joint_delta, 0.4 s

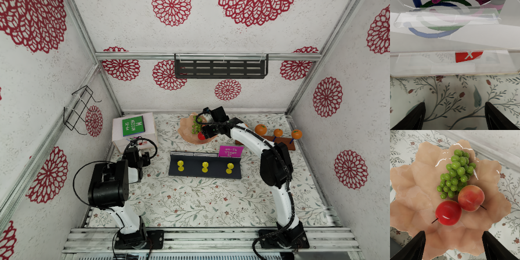R joints 29 130 112 -35 -1 0, 512 -6 124, 55 33 -77, 52 -86 0, 71. L joints 9 102 32 33 -3 0, 400 380 32, 78 18 -59, 21 -98 -2, 73. Camera -115 75 894, 63 -1 -78, 0 -100 0

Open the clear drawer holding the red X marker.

R500500500500500500501 L500497518538493483501
